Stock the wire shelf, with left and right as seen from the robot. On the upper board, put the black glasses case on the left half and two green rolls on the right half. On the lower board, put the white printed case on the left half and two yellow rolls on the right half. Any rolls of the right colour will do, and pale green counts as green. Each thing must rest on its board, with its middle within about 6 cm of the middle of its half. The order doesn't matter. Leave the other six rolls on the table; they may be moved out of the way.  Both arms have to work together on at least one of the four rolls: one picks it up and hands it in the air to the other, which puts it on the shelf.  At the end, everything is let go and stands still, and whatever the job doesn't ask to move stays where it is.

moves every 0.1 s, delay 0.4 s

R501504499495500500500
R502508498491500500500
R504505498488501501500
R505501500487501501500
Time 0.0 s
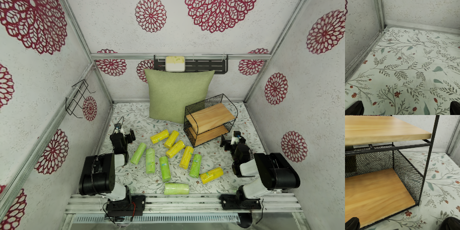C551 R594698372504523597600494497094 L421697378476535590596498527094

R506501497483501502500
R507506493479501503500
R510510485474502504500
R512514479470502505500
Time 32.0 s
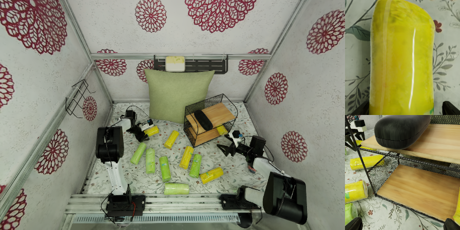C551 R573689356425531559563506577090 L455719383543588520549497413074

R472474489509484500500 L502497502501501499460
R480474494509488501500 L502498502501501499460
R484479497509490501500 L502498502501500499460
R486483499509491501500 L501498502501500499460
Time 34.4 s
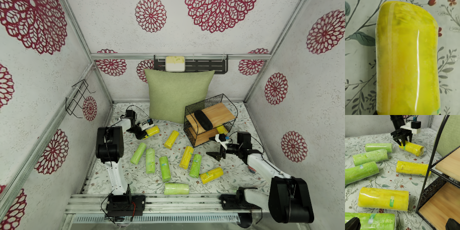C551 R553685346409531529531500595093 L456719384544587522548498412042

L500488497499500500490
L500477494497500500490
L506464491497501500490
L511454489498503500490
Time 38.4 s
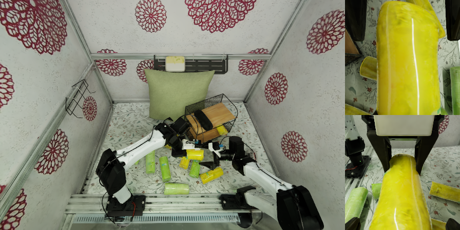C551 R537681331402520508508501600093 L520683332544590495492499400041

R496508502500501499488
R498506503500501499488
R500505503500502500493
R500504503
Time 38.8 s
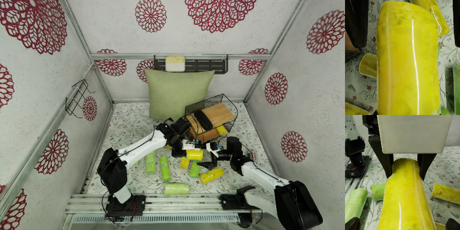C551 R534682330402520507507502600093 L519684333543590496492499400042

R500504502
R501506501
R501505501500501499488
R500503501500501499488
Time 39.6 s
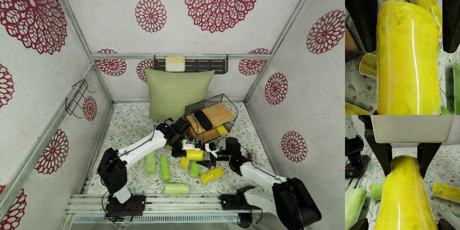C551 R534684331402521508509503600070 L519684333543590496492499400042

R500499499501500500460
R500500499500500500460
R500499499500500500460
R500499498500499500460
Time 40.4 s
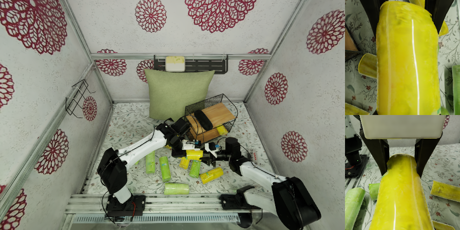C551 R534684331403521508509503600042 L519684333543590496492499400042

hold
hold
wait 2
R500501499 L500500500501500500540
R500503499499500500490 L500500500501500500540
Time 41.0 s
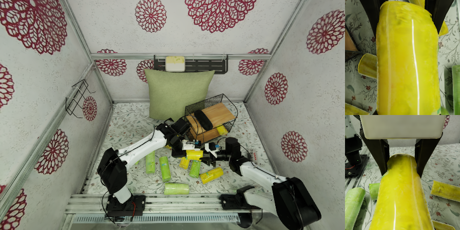C551 R534684331403521508509503600041 L519684332543590495492499400042

R500503499 L500500500501500500540
L499500500500500500514
L499500500500500500509
hold
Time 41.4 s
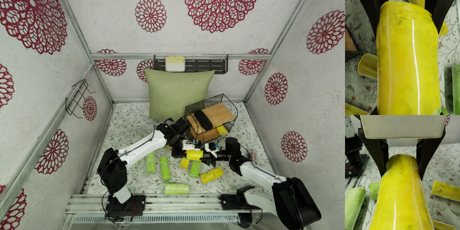C551 R534684331403521507508504600041 L519684333543590496492499400079

L493488497498499502500
L487477495497498503500
L482463496498495502500
L479453500499493500500
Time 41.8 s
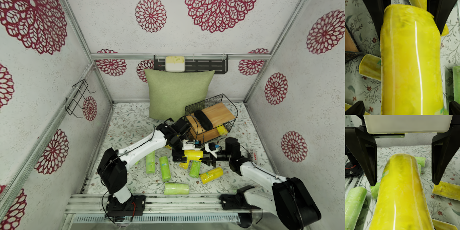C551 R534685331403522507508504600041 L520684333543590496492499400092

R500498502 L478455501500492500500
L470464502499488500500
L463473502499485500500
L460479503499483500500
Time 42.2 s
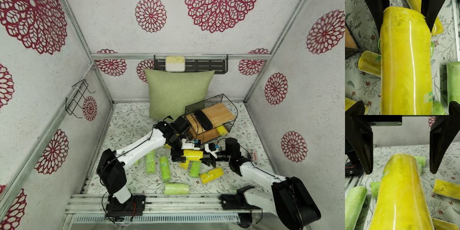C551 R534685330403521507508504600041 L517677332542591496494498400092

R506496500499501498490 L457491504499482500500
R511492499497502497490 L455505503498481501500
R513489499497502497490 L459513504497482502500
R520488502498504497490 L463516506499482501500
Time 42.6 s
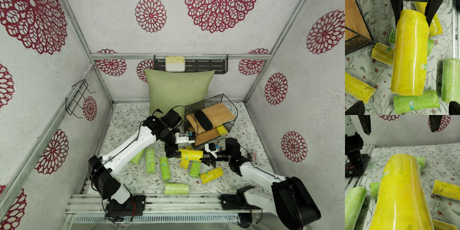C551 R534685331403521508508503600041 L508665334546589504507501400092

R527492502498506496490 L465517509500483500500
R531496501498506496490 L465519510501483499500
R535500500498507496490 L465519511501482499500
R538505500498508497490 L466519511502483499500
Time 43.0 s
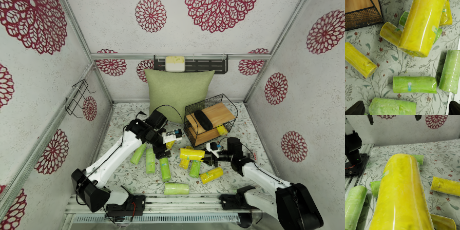C551 R538683331403524511512505599041 L494667333544589510525499403092

R540509499498509497490 L466519511502483499500
R538510502498509497490 L466519511502483500500
R535508506499509498490 L466518511502483500500
R534509510499510498490 L466518511502483500500
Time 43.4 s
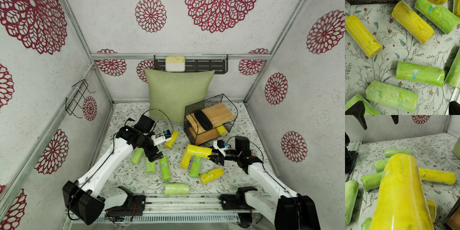C551 R550684335407529523526506596041 L482674334541589517542498409092

R522504505500507499490 L476512510502488500500
R519504512500508499490 L475512509502488500500
R519506521500510499490 L471514510502486499500
R523511529499514499490 L464518509502484499500
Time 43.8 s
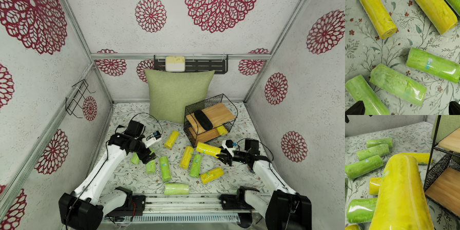C551 R563689339413534537541508591041 L470681335538589525558498418092

R521512532498516499490 L464521508502483499500
R517510531499516500490 L466522509503484499500
R514506530500515500490 L471521509504485499500
R512502534502516501490 L475525507503485499500
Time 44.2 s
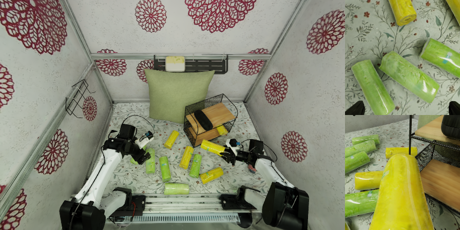C551 R570692344418535545550507586041 L460687336533589531570499429092

R509500537504517502490 L478529505503485499500
R507498530504514502490 L482523505502487500500
R508496533507516502490 L488511506503492500500
R508494537510518502490 L494499510504496501500
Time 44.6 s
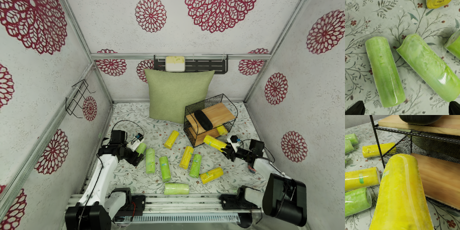C551 R574696353426536556563508577041 L450695336527589537582499443092

R505500538510520503490 L495497509503497500500
R505502538510522504490 L496499505
R507501539512525504490 L497500503
R509500540514527503490 L497500503
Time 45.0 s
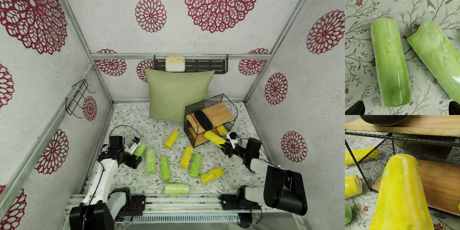C551 R574698361433534566572509569041 L446701336524588540587499450092

R510501540514529502490 L498500502
R512498538514529501490 L498500502
R514490531514524501490
R515486530513521500490
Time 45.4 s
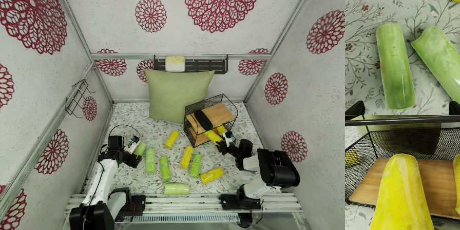C551 R572707369445532577583512555041 L446701337524588541587499451092

R515490526510518500490
R511494523507515499490 L500498501
R509497519505513499490 L500498501
R508495515505510499490 L500498501
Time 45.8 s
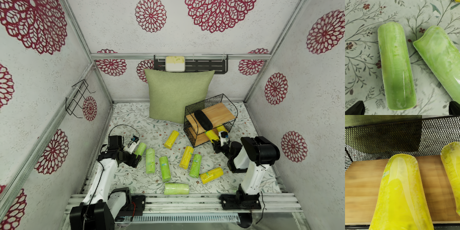C551 R573713376461529587592510538041 L446701337524588541588499452092

R507496513504508499490 L500498501
R506498512503507499490
R504500512503506499490 L500498501
R502502511502506499490 L500498501
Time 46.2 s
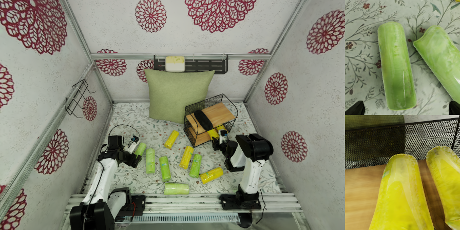C551 R573714380470527591595508529041 L446701337524588541588499452092

R502503510502505499490 L500498501
R503502507501505499490
R505502505500504499490
R505502504500504499490
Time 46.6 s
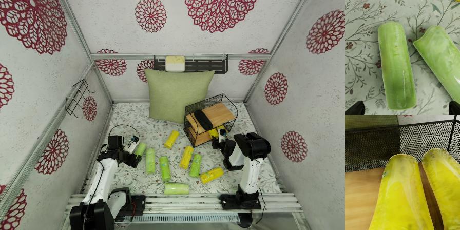C551 R573714383473525593596507526041 L445701337524588541588499452092

R505501504500503499490
R505501504500503499490
R505502503500503499490
R504502503500503499490
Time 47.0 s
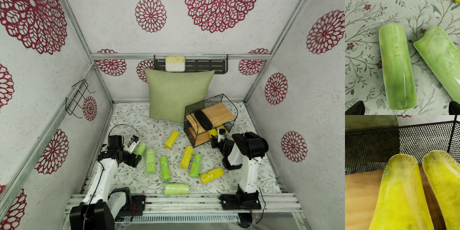C551 R573714384474525593596507525041 L445701338524588541588499452092

R503502502
R503502501
R501501499
hold
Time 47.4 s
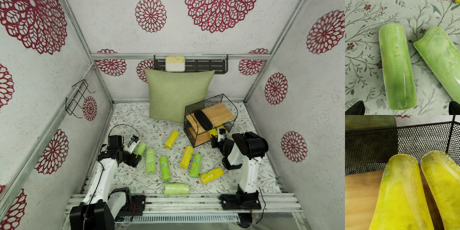C551 R574714385475525594597507524041 L445701338524588541588499452092

hold
hold
hold
hold
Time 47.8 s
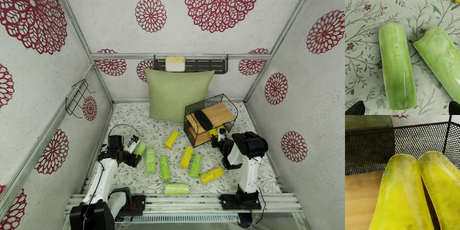C551 R574714385477524594597506522041 L445701338524588541588499452092

R499501499500500500526
R499501499500500500526
R499501499500499500523
hold
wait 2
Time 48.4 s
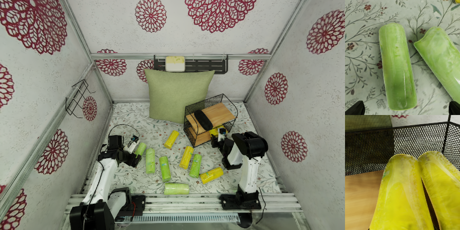C551 R574714385477525594597506522065 L445701338524588541588499452092

hold
hold
hold
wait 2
R501499493497500499500
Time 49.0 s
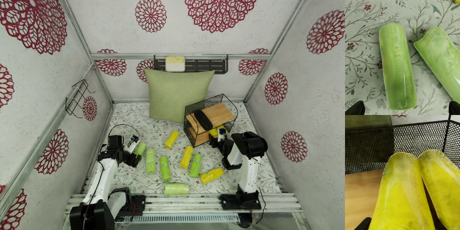C551 R574715385477525594597506522066 L445701338524588541588499452092

R502497487496500499500
R503492483495499499500
R503485484496499499500
R504485483495499499500
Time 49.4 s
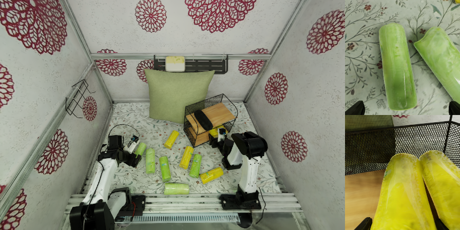C551 R574715384477525594597506523066 L445701338524588541588499452092

R506490481493499498500
R508494478490498497500
R508495476488497497500
R510494475486496497500
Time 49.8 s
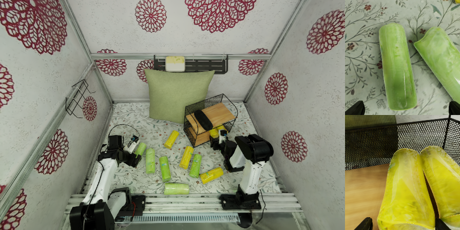C551 R574711378475528593597507523066 L445701338524588541588499452092

R512496474485495497500
R515499474484494497500
R517501475483494497500
R524496474484493497500
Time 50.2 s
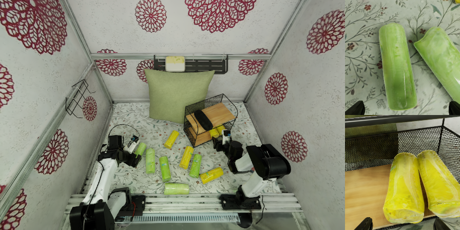C551 R577704373475532591597507524066 L445701338524588541588499452092

R530487475487493497500
R532487472490493498507
R527493469492492499507
R521499469493492500500
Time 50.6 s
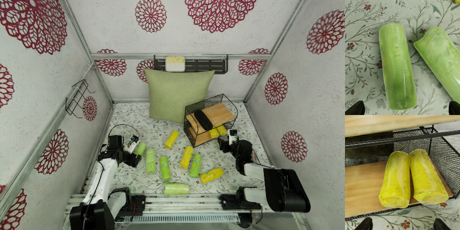C551 R585699367474541588597507525066 L445701338524588541588499452092

R520498469495492500511
R520493470498493500511
R521489471501494499506
R518492469503495499509
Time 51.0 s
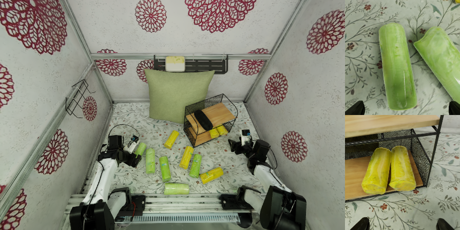C551 R600695360477546586597506523073 L445701338524588541588499452092

R516495467504496499509
R514496467504497499505
R510500468506497498500
R506502470507498498500
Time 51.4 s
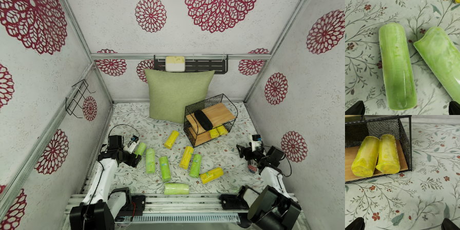C551 R612694351479548585598505521087 L445701338524588541588499452092

R502504473507498498500
R496506477506497500500
R492508483504497502500
R491508487504497503500
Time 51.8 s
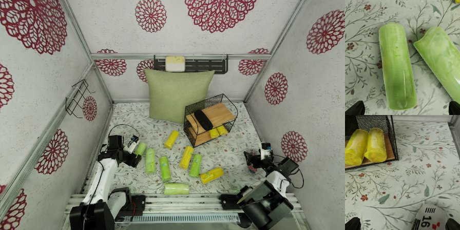C551 R621695341486545588599501516092 L445701338524588541588499452092

R490507490503498503500
R491505492503499503500
R491503493503499503500
R492503493503499504500
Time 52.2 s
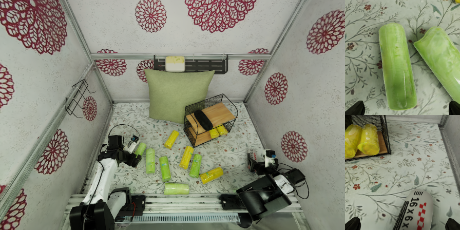C551 R624699335488542590599498514092 L445701338524588541588499452092

R493503493503499505500
R492503494503499505500
R491501496503499505500
R490498498502499505500
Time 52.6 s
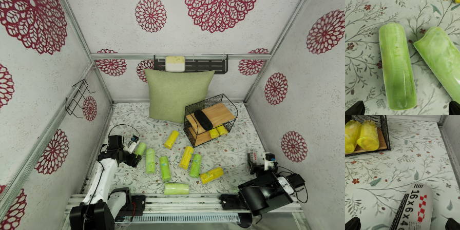C551 R624701332490541591599497512092 L445701338524588541588499452092

R490496499502498505500
R490496500502499505500
R491496500502499505500
R491496500502499505500
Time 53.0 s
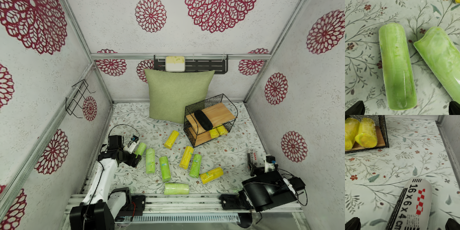C551 R625703331491541591599497512092 L445701338524588541588499452092

R492496499502499505500
R493497499501499504500
R496498500
hold
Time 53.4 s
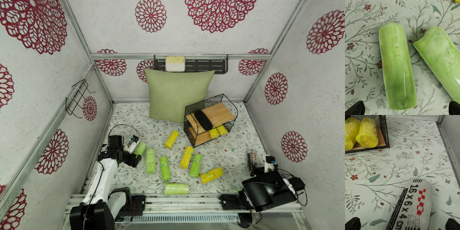C551 R624703331490540591599497512092 L445701338524588541588499452092

hold
hold
hold
hold
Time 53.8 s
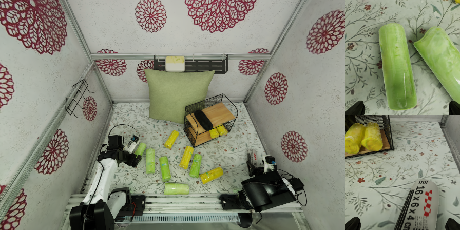C551 R622702331488539591599501513092 L445701338524588541588499452092

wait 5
R505509496502501496500
R509518492504502493500
R507527490505501494500
R500528491504499495500
R497520495504497495500
R497516496503496495500
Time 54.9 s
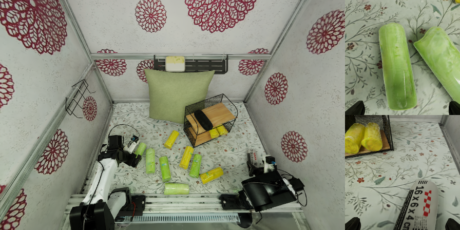C551 R624704330490538592599500511092 L445701338524588541588499452092

R496514497503496497500
R496513497502496498500
R498509498502497498500
R498508500501497499500
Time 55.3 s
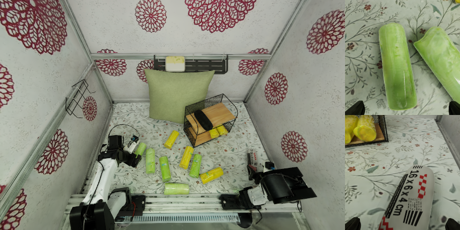C551 R625712328490536593599498511092 L445701338524588541588499452092

R496508501501497501500
R496509501500496503500
R496509501500496504500
R495507501500497503500
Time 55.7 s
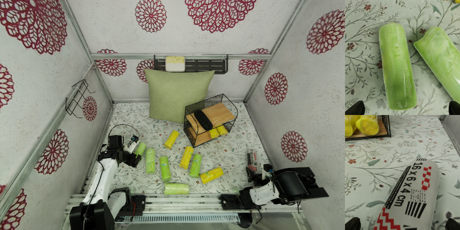C551 R625715327488535593599497514092 L445701338524588541588499452092

R492504500500498503492
R490502500500498503493
R491502500500498504500
R491502500500498504500
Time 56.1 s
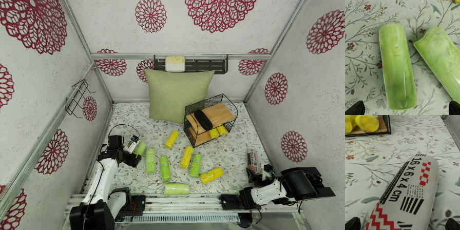C551 R627718327485535593599498516092 L445701338524588541588499452092

R491502500500499505500
R492501500500499504500
R493501500500499503488
R494501500500500502488
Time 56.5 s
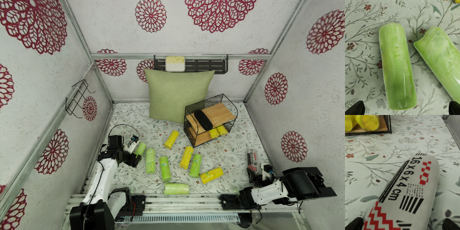C551 R627718327485535592598497517085 L445701338524588541588499452092

R496500500500500502493
hold
hold
hold
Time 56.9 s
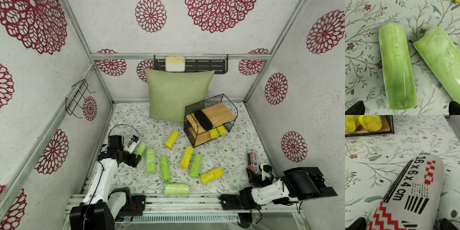C551 R625718327483535592598500518074 L445701338524588541588499452092

R501500500500500500460
R501500500500500499460
R501500500500500499460
R501500500500500499460
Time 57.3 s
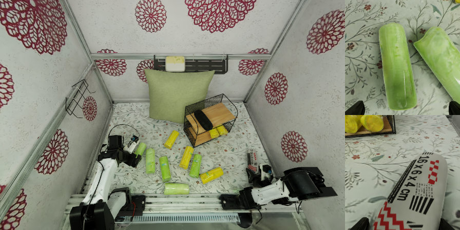C551 R624718327483534592598501518073 L445701338524588541588499452092

R501500500500500499460
hold
hold
hold
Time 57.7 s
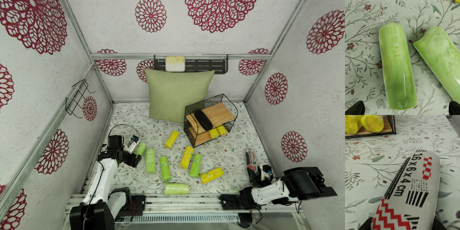C551 R624718327483534592598501518060 L445701338524588541588499452092

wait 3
R497493500500499501490 L498502501501499500500
R494486501501498503490 L497504502
R491478502501497503490 L496507502501497501500
R489473502502496504490 L495510502501497500500
R486467504504494504490 L494514501501496500500
R483464505505493505490 L493517499500495500500
R474463511505489506490 L494518499500495500500
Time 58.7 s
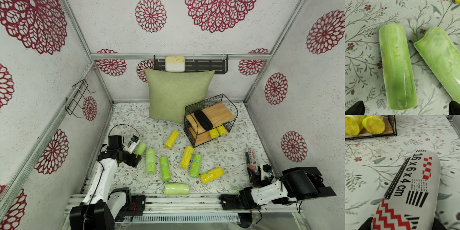C551 R623716327481534592598501520060 L445701338523588542588499452092

R467463515505486507490 L494517500500495500500
R470470514505488507490 L495514500500495500500
R472473516502488507490 L495514500500495500500
R472474520500486507490 L495516500500495500500
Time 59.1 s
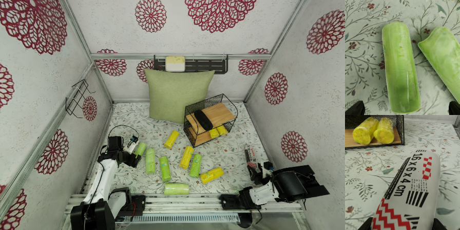C551 R619707329474533591596500528060 L444704338522587543589500454092

R477477519500488505490 L496516499499496500500
R478477519499488504490 L496517499499495501500
R477478520498487503490 L496518500499495501500
R481479519498489502490 L497517499499495500500
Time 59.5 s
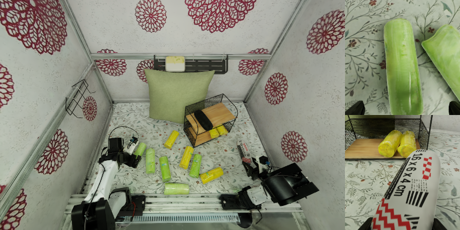C551 R608701334456531584589501546060 L444706338521587545590500457092

R480483520499491500490 L498517499499496500500
R477488522498492499490 L498517500500496500500
R477491521499492498490 L498516499500496500500
R477498523499495498490 L499517499499496500500
